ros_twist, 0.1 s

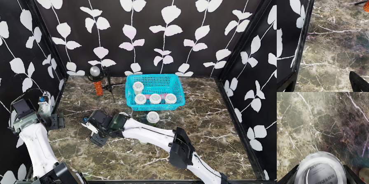R 230 251 111, 23 49 -84, 92 -40 2, 72. L 258 455 190, 56 10 -82, 18 -98 0, 93. Camera -124 67 879, 64 -2 -77, 0 -100 2

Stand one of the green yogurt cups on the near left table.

right_twist: {linear: {x: 0.000, y: 0.000, z: 0.000}, angular: {x: 0.00, y: 0.00, z: 0.00}}
right_gripper: {position: 0.068}
left_twist: {linear: {x: 0.000, y: 0.000, z: 0.000}, angular: {x: 0.00, y: 0.00, z: 0.00}}
left_gripper: {position: 0.094}
